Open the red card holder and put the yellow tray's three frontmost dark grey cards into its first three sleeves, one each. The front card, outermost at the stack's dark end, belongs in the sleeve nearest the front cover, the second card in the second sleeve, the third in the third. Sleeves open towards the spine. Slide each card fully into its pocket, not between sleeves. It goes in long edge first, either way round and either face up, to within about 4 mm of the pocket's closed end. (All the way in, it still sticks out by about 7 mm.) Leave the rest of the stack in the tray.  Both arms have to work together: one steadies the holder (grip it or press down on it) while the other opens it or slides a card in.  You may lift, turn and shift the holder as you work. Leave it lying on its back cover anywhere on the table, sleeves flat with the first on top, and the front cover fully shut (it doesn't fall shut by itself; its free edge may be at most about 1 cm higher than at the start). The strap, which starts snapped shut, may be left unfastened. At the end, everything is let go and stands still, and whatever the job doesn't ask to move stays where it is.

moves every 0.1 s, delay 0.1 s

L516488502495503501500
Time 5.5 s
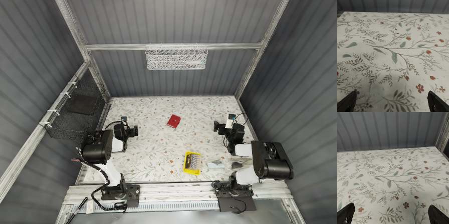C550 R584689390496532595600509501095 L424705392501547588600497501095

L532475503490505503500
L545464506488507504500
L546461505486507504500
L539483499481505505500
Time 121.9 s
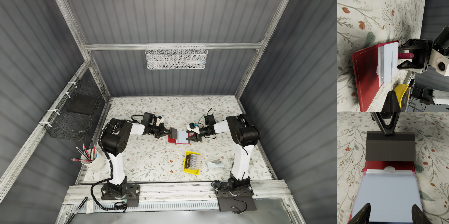C550 R525713377412548506505498600052 L498704376588546509546411501000

R504515494496501496500 L502507497500504493500
R504515495496501496500 L503508496500504494500
R504515494496501496500 L503509495500504495500
R504515494496501496500 L502508494499504495500
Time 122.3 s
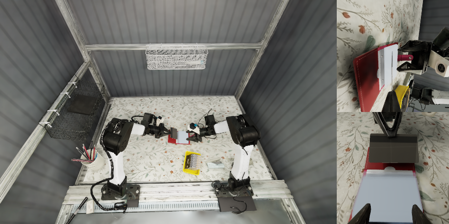C550 R525713377412548506505498600052 L498705377589545509545411500000

R504515495496501495500 L502506493499504495500
R504515495496501495500 L502505493499504495500
R504515494496501495500 L502505493499504495500
R504515495496501496500 L502506493499504495500
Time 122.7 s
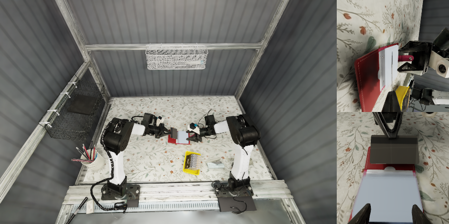C550 R525713377412548506505498600052 L498705378589544509544410500000

R504515495496501496500 L502506493499504496500
R504515495496501495500 L502506492499504496500
R504515495496501495500 L501506492499504496500
R504515495496501495500 L501506492499504496500
R504515495496501495500 L502506492499504496500
R504515495496501495500 L502506492499504496500
R504515495496501495500 L501506492499504496500
R504515495496501495500 L501506492499504496500
R504515495497501495500 L501506492499504496500
R504515495497501495500 L501506492499504496500
R504515495496501495500 L502506492499504496500
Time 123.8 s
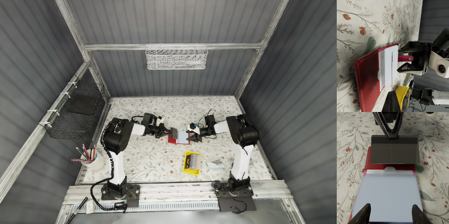C550 R525713377412548506505498600052 L498705377590544508544410500000

R504515495496501495500 L501505493499504496500
R504515495496501495500 L501503496500503497500
R504515495496501495500 L501500498501503497500
R504515495496501495500 L500500498501502498500
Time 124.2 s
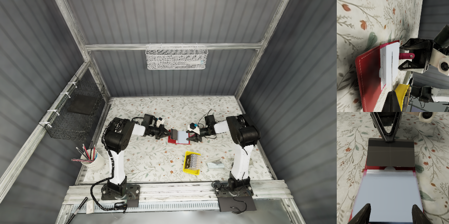C550 R525713377412548506505498600052 L498706376590542506542409501000

R504515495496501495500 L500500499
R504515496497501495500
R504515495497501495500
R504515495497501495500 L502502499
R504515495496501495500 L503503498
R504515495496501495500 L504505498
R504515495496501495500 L505505497
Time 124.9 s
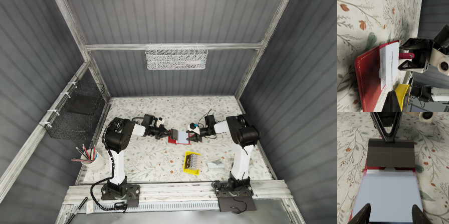C550 R525713377412548506505498600052 L499707376591542506542409500000

R504515495496501495500 L507506496
R504515495496501495500 L507506496
R504515495496501495500 L506505497
R504515495497501495500 L505504496
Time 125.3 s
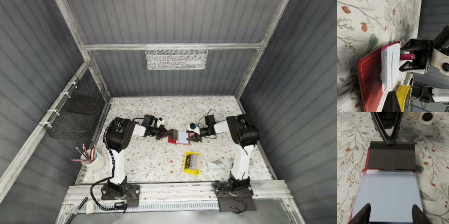C550 R525713377412548506505498600052 L499708376591541507541409499000

R504515495497501495500 L504503497
R504515495496501495500 L504502497
R504515495496501495500 L503503497
R504515495496501495500 L503503496
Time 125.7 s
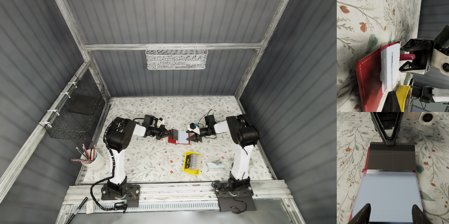C550 R525713377412548506505498600052 L499708376591541507541409499000

R504515495496501495500 L504503496
R504515495496501495500 L504503496
R504515495496501495500 L503503497
R504515495497501495500 L503503496
R504515496497501495500 L503503496
R504515495496501495500 L503503496
R504515495496501495500 L503503496
R504515495496501495500 L503503496
R504515495496501495500 L503503497
R504515495496501495500 L502502498
R504515495497501495500
R504515496497501495500
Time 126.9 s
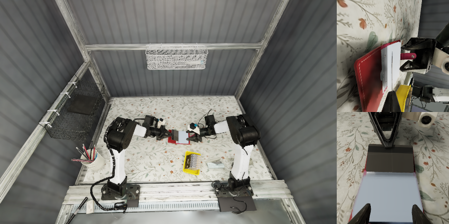C550 R525713377412548506505498600052 L500708376591541506541409499000

R504515495496501495500
R504515495496501495500 L502500500
R504515495496501495500 L504501499
R504515495496501495500 L505501499
R504515495497501495500 L505502499
R504515495497501495500 L503502501
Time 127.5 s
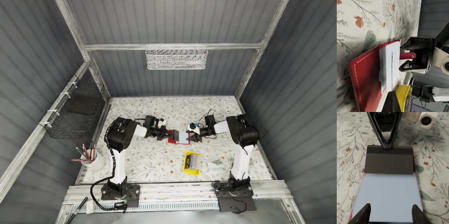C550 R525713377412548506505498600052 L501708375591541505541409499000

R504515495496501495500 L501502501
R504515495496501495500 L500501502
R504515495496501495500 L500501502
R504515495496501495500 L500501502
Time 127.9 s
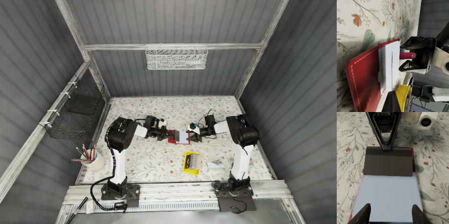C550 R525713377412548506505498600052 L502709375591540505541409500000

R504515495496501495500 L500501502
R504515495496501495500 L499501502
R504515496497501495500 L499501502
R504515496497501495500 L500501502
R504515495497501495500 L500501502
R504515495496501495500 L500501502
R504515495496501495500 L500501502
R504515495496501495500 L499501502
R504515495496501495500
R504515495496501495500
R504515495496501495500
R504515495497501495500
R504515495497501495500
R504515495496501495500
R504515495496501495500
R504515495496501495500
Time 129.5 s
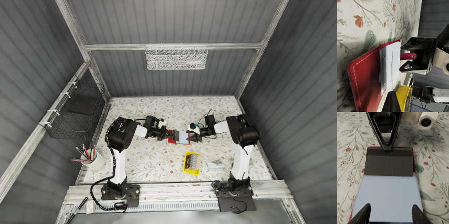C550 R525713377412548506505498600052 L502709375591541506541409500000

R504515495496501495500 L500501501
R504515495496501495500
R504515495496501495500 L499502501
R504514495497501495500 L499502501
R504515495497501495500 L499502502
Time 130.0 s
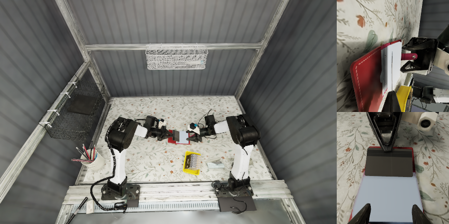C550 R525713377412548506505498600052 L502710375591541506541409500000

R504515495497501495500 L499502502
R504515495496501495500 L500501502
R504515495496501495500 L500499502
R504515495496501495500 L500498502
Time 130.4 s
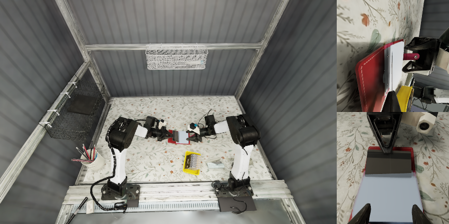C550 R525713377412548506505498600052 L502711375591542505542409501000

R504515495496501495500 L500498502
R504515495496501495500 L500498502
R504515495496501495500 L500498502
R504515495497501495500 L500498502
R504515495497501495500 L500498502
R504515495496501495500 L500498502
R504515495496501495500 L500498502
R504515495496501495500 L500498501
R504515495496501495500 L500498501
R504515495496501495500
R504515495496501495500
R504514495497501495500
R504515496497501495500
R504515495497501495500
R504515495496501495500
R504515495496501495500
R504515495496501495500
R504515495496501495500
R504515495496501495500
R504515495496501495500
R504515495497501495500 L499498500
R504514496497501495500 L498497500
R504515495496501495500 L496497500
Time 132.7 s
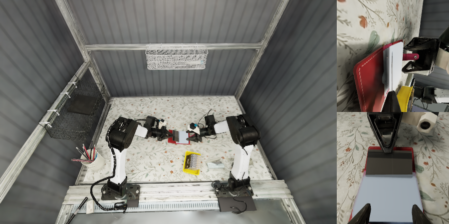C550 R525713377412548506505498600052 L502710375591541506541409499000

R504515495496501495500 L494496500501500499500
R504515495496501495500 L495494500
R504515495497501495500 L497492499
R504515495497501495500 L500493497
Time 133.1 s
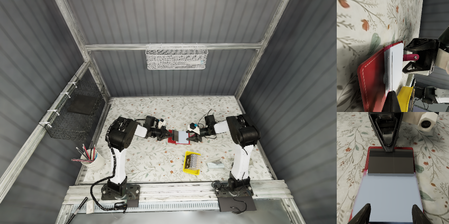C550 R525713377412548506505498600052 L501710376591541506541409498000

R504515495496501495500 L502493497
R504515495496501495500 L503493497
R504515495496501495500 L505494497
R504515495496501495500 L503494498
R504515495496501495500 L503494498
R504515495497501495500 L503494498
R504515495497501495500 L503494498
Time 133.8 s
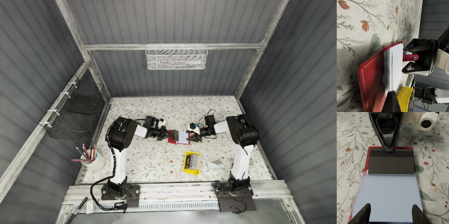C550 R525713377412548506505498600052 L501710376591541507541409499000

R504515495496501495500 L502494498
R504515495496501495500 L502495498
R504515495496501495500 L502494498
R504515495496501495500 L502495498
R504515495496501495500 L502494498
R504515495496501495500 L502494498
R504515495497501495500 L502494498
R504514496497501495500 L502495498
R504515495496501495500 L502494498
R504515495496501495500 L502495498
R504515495496501495500 L502495498
R504515495497501495500 L502495498
R504515495497501495500 L502495498
R504515495496501495500 L502495498
R504515495496501495500 L502495498
R504515495496501495500 L501495499
R504515495496501495500 L500496499
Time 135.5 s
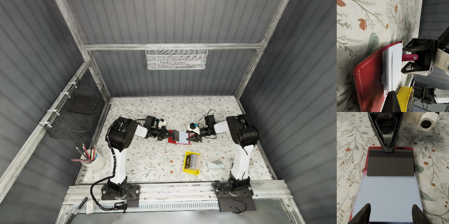C550 R525713377412548506505498600052 L502710376591541506541409499000

R504515495496501495500 L499497499
R504515495496501495500 L499497499
R504515495497501495500 L499497499
R504515496497501495500 L500497499
R504515495497501495500 L499499499
R504515495496501495500
R504515495496501495500 L499500498
R504515495496501495500 L499501498
R504515495496501495500 L499501498
R504515495496501495500 L499501497
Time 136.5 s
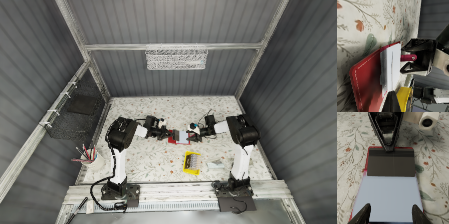C550 R525713377412548506505498600052 L502709376591540507541409498000

R504515495496501495500 L499501497
R504515495497501495500 L499502497
R504514495497501495500 L499501497
R504515495496501495500 L499501497
R504515495496501495500 L499501497
R504515495496501495500 L499501497
R504515495496501495500 L499501497
R504515495496501495500 L499501498
R504515495497501495500
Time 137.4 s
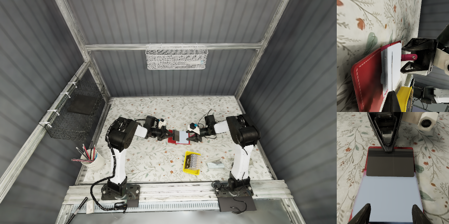C550 R525713377412548506505498600052 L502710375591541506541409499000

R504515496497501495500
R504515495496501495500
R504515495496501495500
R504515495496501495500 L500500499
R504515495496501495500 L500500499
R504515495496501495500 L500501500
R504515495497501495500
R504514496497501495500
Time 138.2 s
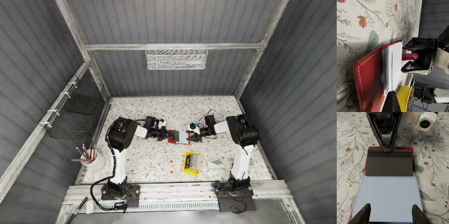C550 R525713377412548506505498600052 L502710375591540507541409499000

R504515495497501495500
R504515495496501495500
R504515495496501495500
R504515495496501495500
R504515495496501495500
R504515495496501495500
R504515495496501495500 L501501500
R504515495497501495500
R504515495497501495500 L501502500
R504515495497501495500 L501503500
R504515495496501495500 L501503500
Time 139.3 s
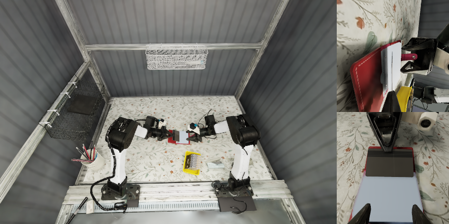C550 R525713377412548506505498600052 L502710375591540507540409498000

R504515495496501495500 L500503500
R504515495496501495500 L500504500
R504515495496501495500 L500504500
R504515495496501495500 L500504500
R504515495496501495500 L500504500
R504515495497501495500 L500504500
R504515495497501495500 L500504500
R504515495496501495500 L500504500
R504515495496501495500 L500504500
R504515495496501495500 L500503500
R504515495496501495500 L500503500
R504515495496501495500 L500503500
R504515495497501495500 L500503500
R504515495497501495500 L500503500
R504515495496501495500 L500503500
R504515495496501495500 L500502500
R504515495496501495500
R504515495496501495500
R504515495496501495500 L500502500
R504515495497501495500 L500502500
R504515495497501495500
R504515495496501495500 L500502500
R504515495496501495500 L499502501
R504515495496501495500
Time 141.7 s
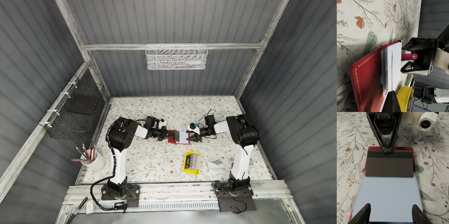C550 R525713377412548506505498600052 L502710375591540506540408499000

R504515495496501495500
R504515495496501495500 L501501500
R504515495497501495500 L501502501
R504515495497501495500 L502502501
R504515495496501495500 L503501501
R504515495496501495500 L504501501
R504515495496501495500 L505501501
R503515495496501495500 L504501501
R503515495497501495500 L504501501
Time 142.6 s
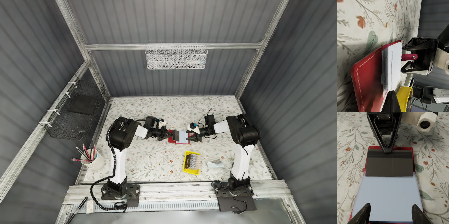C550 R525713377412548506506499600052 L502710375591540506540408499000

R503515495497501495500 L504501500
R503515495496501495500 L504501500
R503515495496501495500 L504501500
R503515495496501495500 L504501500
R503515495496501495500 L504501500
R503515495496501495500 L504501500
R503515495497501495500 L504500501
R502515495497501495500 L503500500
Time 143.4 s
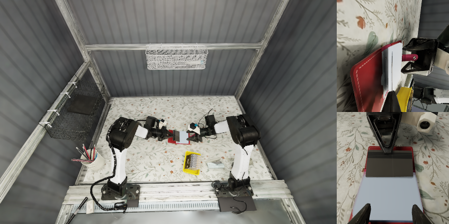C550 R525713377412548506506499600052 L502710375591540506540408499000

R502515495497501495500 L502500501
R502515495497501495500 L502500501
R502515495497501495500 L502500500
R502515495497501495500 L500499501
R502515495497501495500 L499499501
R502515495497501495500 L497498501
R502515495497501495500 L495497501
R502515495497501495500 L496496500
R502515495497501495500 L496494500
R502515495497501495500 L498494500
R502515495497501495500 L499494500
R502515495497501495500 L500494501
R502515495497501495500 L502494501
R502515495497501495500 L501494501
R502515495497501495500 L501494501
R502515495497501495500 L501494501
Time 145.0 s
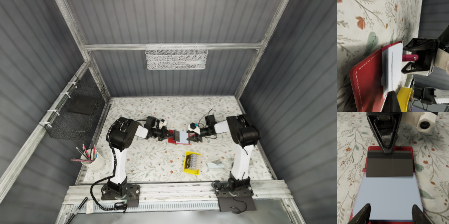C550 R525713377412548506506499600052 L503711375591540506541409499000

R502515495497501495500 L501494501
R502515495497501495500 L501494500
R502515495497501495500 L501494500
R502515495497501495500 L501494500
R502515495497501495500 L501494500
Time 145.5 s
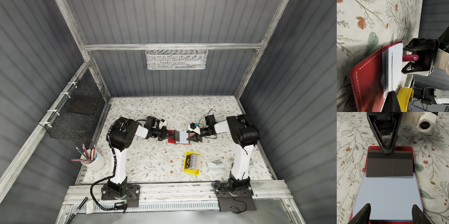C550 R525713377412548506506499600052 L503711376591541506541409500000

R502515495497501495500 L501494500
R502515495497501495500 L501494500
R502515495497501495500 L501494500
R502515495497501495500 L501494500
R502515495497501495500 L501495500
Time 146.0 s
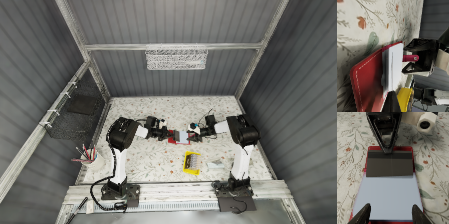C550 R525713377412548506506499600052 L503710376591542507542409500000

R501515495497501495500 L501495500
R502515495497501495500 L500496500
R502515495497501495500 L500497500
R501515495497500495500 L498498501
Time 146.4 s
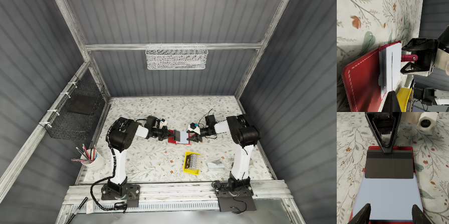C550 R526713377412548506506499600052 L503710375591542507542409499000

R502515495497501495500 L498498501
R502515495497501495500 L498500501
R501515495497501495500 L498501501
R502515495497501495500 L498502501
R501515495497501495500 L498503501
R502515495497500495500 L498503501
R502515495497500495500 L498503501
R502515495497501495500 L498503501
R501515495497501495500 L498503501
R502515495497501495500 L498503501
R502515495497501495500 L498503501
R502515495497500495500 L497504500
R502515495497501495500 L497506499
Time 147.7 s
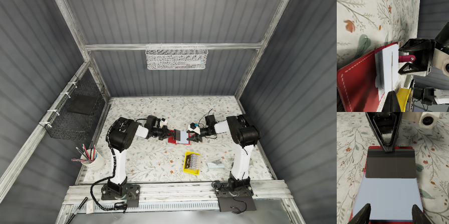C550 R526713377412548506506500600052 L504708376592540507540408496000

R501515495497501495500 L496507498
R501515495497501495500 L496508498
R502515495497501495500 L496508498
R502515495498500495500 L496508498
R501515495498500495500 L496508498497500501500
R502515495497501495500 L496508498497500501500
R502515495497501495500 L496508498
R502515495497501495500 L496507498
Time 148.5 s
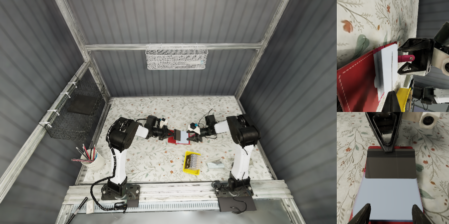C550 R526713377412548506506500600052 L504708376592539507540408496000

R502515495497501495500 L497507498
R501515495497501495500 L497507498
R502515495497501495500 L497507498
R502515495497501495500 L496506499
R502515495498500495500 L496506499
R501515495497500495500 L497506498
R501515495497501495500 L498505498
R502515495497501495500 L498505498
R502515495497501495500 L498505498
R502515495497500495500 L497505498
R501515495497500495500 L496506498
R502515495497501495500 L495506497497500502500
R502515495497501495500 L494506497497500502500
